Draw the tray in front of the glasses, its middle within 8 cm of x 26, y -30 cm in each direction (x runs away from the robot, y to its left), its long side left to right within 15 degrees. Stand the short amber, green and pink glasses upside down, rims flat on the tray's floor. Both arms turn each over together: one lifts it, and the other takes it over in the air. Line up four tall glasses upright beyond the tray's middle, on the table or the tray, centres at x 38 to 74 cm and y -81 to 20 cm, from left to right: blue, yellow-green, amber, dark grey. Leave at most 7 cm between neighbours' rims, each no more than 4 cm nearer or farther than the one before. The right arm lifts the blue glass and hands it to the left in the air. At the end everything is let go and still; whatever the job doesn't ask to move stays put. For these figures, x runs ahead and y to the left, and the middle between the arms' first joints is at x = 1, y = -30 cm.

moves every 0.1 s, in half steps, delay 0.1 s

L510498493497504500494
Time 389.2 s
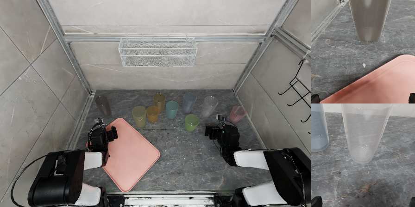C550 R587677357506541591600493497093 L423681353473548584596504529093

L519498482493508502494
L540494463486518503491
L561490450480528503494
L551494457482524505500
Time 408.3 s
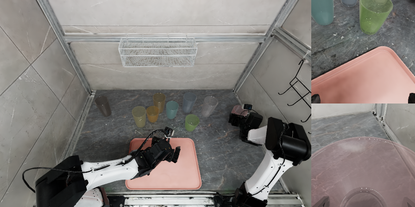C550 R633685381519543588597503477076 L518669325552557563582485445092

R430446470501488525490 L505422510536538468500
R417460463498486531490 L493428510537536469500
R410454462501486534490 L489426509537536469500
R408450463503486535490 L490420507539538468500
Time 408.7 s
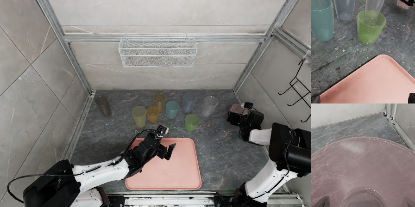C550 R624678377512546588597514480076 L514665328563546562575485435092

R410452462503486535490 L490418505541540468500
R410452462501486537490 L487416502541540468500
R408454460503486538490 L489416498544542467500
R410458462503486538490 L489414495546542469500
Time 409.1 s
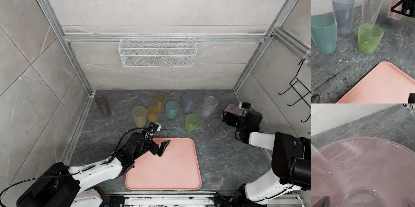C550 R612673372499548588594530484076 L508661332573534560567485427092

R410460459501486540490 L488416492547542470500
R410458459500486538490 L488422489544542473500
R410456459501486537490 L487432488542540476500
R408454458503486538490 L492440482538536480500
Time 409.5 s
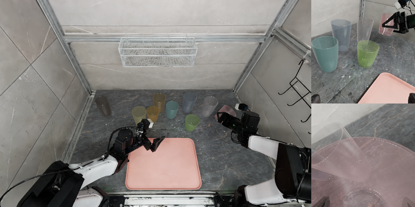C550 R598668367486548587588546488076 L503654336582517555557489419092

R408458458501486540490 L496446477535534483500
R411460458500486538490 L501452473532530486500
R412458459500486538490 L502462474527524489500
R412456456501486540490 L503470476521518492500
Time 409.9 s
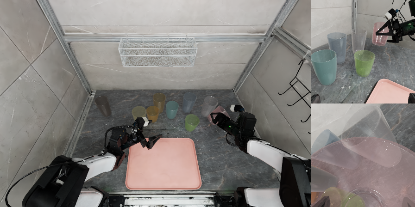C550 R585664362473545585579561492076 L500650336587507548549493413092

R414458457501486540490 L505474477518516492500
R412460459501486540490 L505480480515512495500
R412460462501486540490 L504484481514510497500
R414458463503488538490 L502484483513510495500
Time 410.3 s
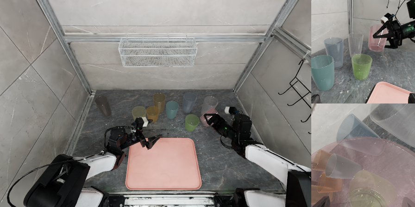C550 R572660357461542582566575494076 L501648335589504545546495411092

R414452469505488538490 L502484486511508497500
R413446473508490541490 L501486493511506497500
R417446480510492539490 L501492496507502498500
R419446481510494539490
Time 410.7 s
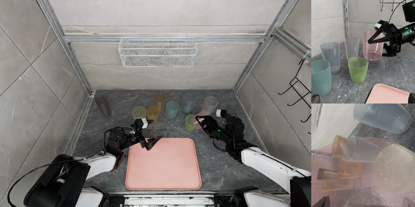C550 R557658351448538577552585494076 L501647334591501542542498409092

R420446486511494541490
R422450487511496541490
R422456487510496539490
R422454487508496541490
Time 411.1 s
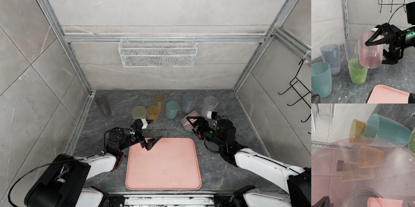C550 R542655348438529573537593495076 L501646333591500542542499409092

R425446490511496541490
R432444491511498541490
R443442493512500536490
R456440497515500533490
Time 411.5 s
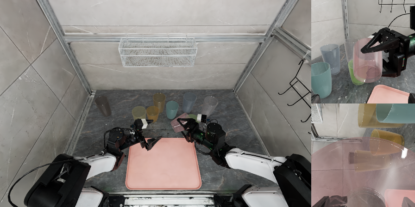C550 R529655345431522569523597492076 L501646333591500542542499409092

R465440500517500529490
R472440504516502526490
R477440504518502522490
R480438503519502521490
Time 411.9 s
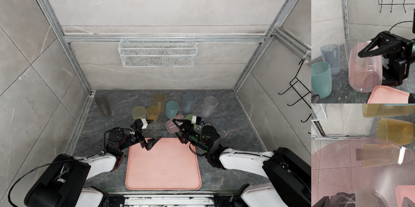C550 R523654344429516568513599491076 L501646333591500542542499409092

R483440503518500519490
R483444503516500518490
R482446502516500518490
R482446502518500516490
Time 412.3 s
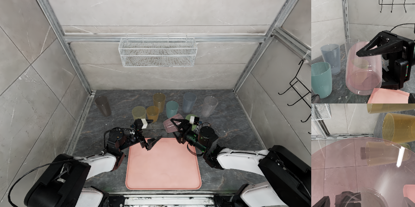C550 R520653343428512568508599491076 L501646333591500542542499409092

R487448502516500515490
R493448504517502514490
R499450504517502511490
R499452504517502511490
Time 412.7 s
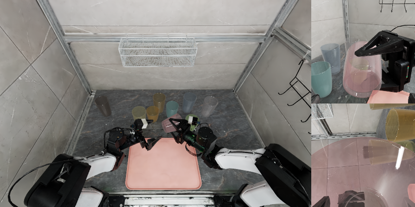C550 R518652343428510568506599491076 L501646333591500542542499409092

R499454504516500509490
R497454503516500509490
R499460501514500508490
R500470500511500505490
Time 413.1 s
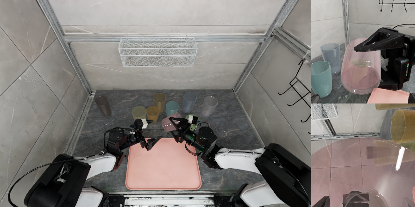C550 R518649344428506569503600494076 L501647333591500542542499409092

R501480499509500503490
R501488499
R501494499
hold
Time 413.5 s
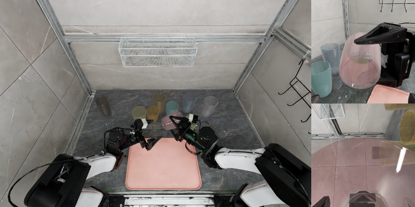C550 R518646344427502569501600498076 L501647333591500542542499409092

hold
hold
L520498513
L542498528
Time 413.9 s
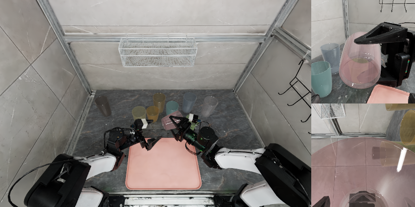C550 R518646344427502569501600498076 L501647334591501542542499409092

L559494539
L566480543506500497500
L546474535508498497500
L539474531507498496500
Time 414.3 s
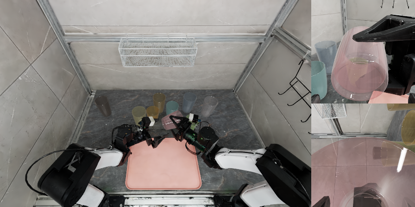C550 R518646344427501569501600499076 L510649338591503541541497409092

R500504500 L535476527507496496500
L539476526506498497500
R500504500 L529478519506498497500
R500504500 L523476519506498497500
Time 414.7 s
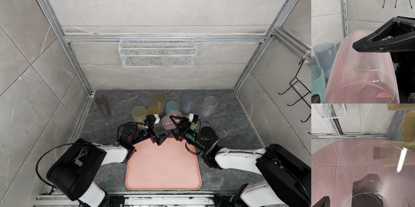C550 R518646344427501569501600499076 L514649340591503542542497409092

R500504500 L522480518506498497500
L526482516
R500504500 L525482515
R500504500 L525480515
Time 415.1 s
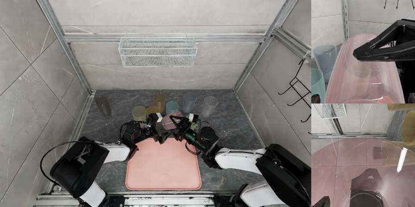C550 R518646344427501569501600499076 L517649342591503542542498409092

L523478516506500497500
L522480515506500497500
R500504500 L517480511
L512482508
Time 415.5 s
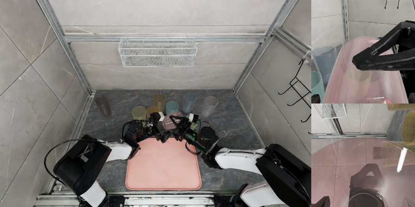C550 R518646344427501569501600499076 L519649343590503543543498410092

L510480507
L510480507504502496500
L510480507504502496460
L509482505504502496460
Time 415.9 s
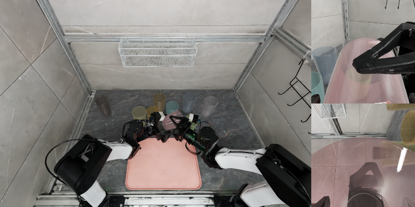C550 R518646344428502569501600499076 L519648344591503542542498409084

L504488504503500497460
L502488504503500497460
L502490504503500497460
L502488504503500497460
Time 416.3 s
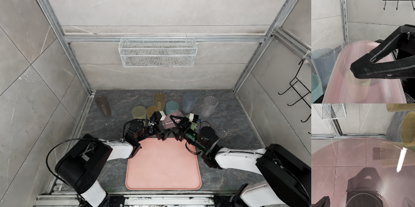C550 R518646344428502569501600499076 L520648344591502542542498409075

L500490503
R497502497 L500490503
R497502497 L499490501
R497502497 L499490501
R497502497 L499490501
R497502497 L499490501
R497502497 L499490501
R497502497 L499490501
R497502497 L499490501
R497502497 L499490501
R497502497 L500492500
R497502497 L500492500
L500492500
R497502497499498499518 L500492500
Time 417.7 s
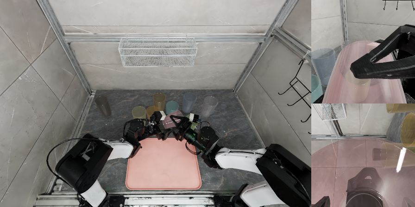C550 R518646344428502570501600499076 L520648344591502541542498409075

R499502499499498499518 L500492500
R497502497499498499516 L500492500
R507502507 L498508496
R509504508 L498512496
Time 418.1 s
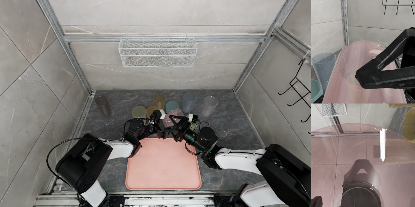C550 R517645343427501568501600499092 L521645345591499542542498409075

R509504508 L498512496
R506506505 L498512496
R504504504 L498512496
R515504495 L498512496
R525506485 L498510496
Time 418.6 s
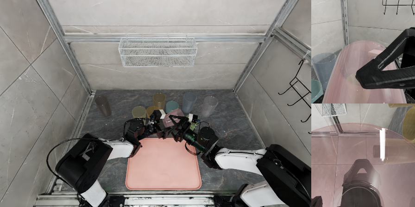C550 R517645343427502568501600499092 L521645345591499542542499409075

R546508466 L491514492497500509490
R561508450501502499500 L483516489493500513490
R551506457 L483514489493500513490
R551510466508502491500 L467516483487500523490
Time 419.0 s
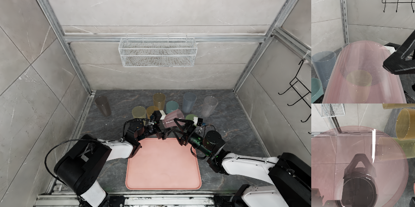C550 R524646337427503568502600498093 L520645344591501542542500409075

R551518471512500481500 L448530482480498533490
R559536478520498467500 L431544474472498545490
R555540486526496458500 L425556466468502552490
R548548490530494451500 L425572457461504556490
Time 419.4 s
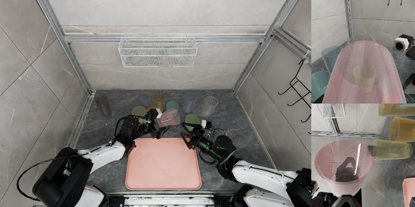C550 R533648334428505569510599503093 L512642343588512545545503411075

R546552489528492447500 L425574454457504558490
R546552486529490445500 L426564453457506558490
R548550487532490445500 L426558447458506557490
R545554487531490444500 L431562436458504557490
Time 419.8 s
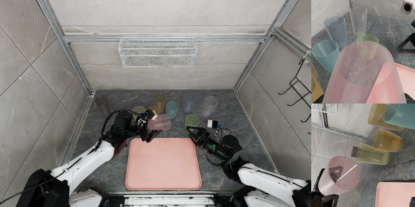C550 R541654334429513570532593515093 L501648339581539543546503411075

R545558487531490444500 L435568426458502557490
R544554489531488444500 L445572413458502557490
R544554494531488444500 L450568410461502556490
R538552503529488445500 L456564407461500556490
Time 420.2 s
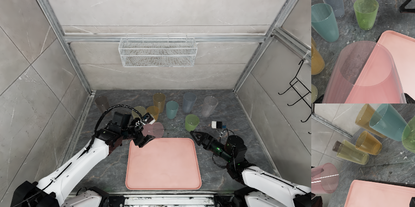C550 R549661333432522570554580527093 L493655332568564537546502411075

R533554512529488445500 L459558404464500556490
R530558520529490445500 L456556407464498556490
R531556529529490445500 L452554408464496556490
R531542537535490445500 L448552410464494556490
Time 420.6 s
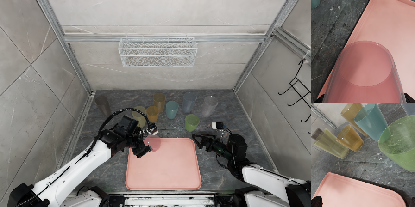C550 R556670335437532570571560536093 L489662321550582526544502410075

R530528544541490448500 L446550408465492558490
R530518550544488448500 L446554414465490558490
R531518551544490448500 L446554420464490556490
R524506542537494461500 L451542441470490543490
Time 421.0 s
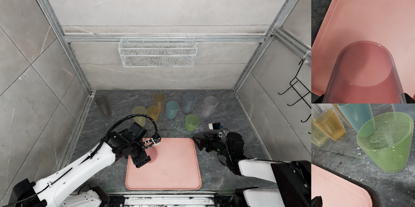C550 R561678340442540571581537546093 L486669310530594517543503410075

R522506537534494464500 L458538455476490538490
R524506536531496466500 L463534463478492532490
R525510537529498467500 L469536466478494532490
R521506530525500474500 L471536467478494529490
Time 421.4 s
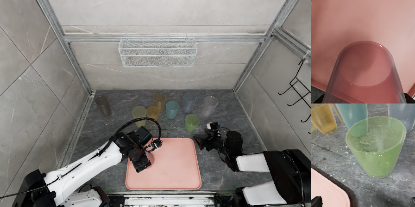C550 R563681344445541573583518553093 L484674306517598512545503411075

R515500525522500479500 L471530470481494526490
R515496522518502484500 L472526471481496523490
R513498521515502487500 L474526473481496523490
R512498519512504490500 L474524473482496522490
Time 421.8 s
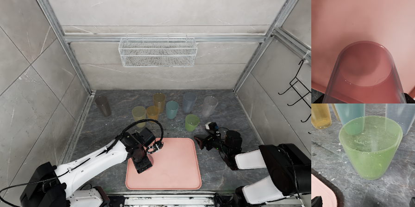C550 R565683346447541575583507555093 L483678306511599508546502411075

R510500515510504493500 L475522474484498520490
R509498514507504496500 L477520475484498520490
R507496512507504496500 L477516475485498519490
R509498511506504497500 L478512474485498516490
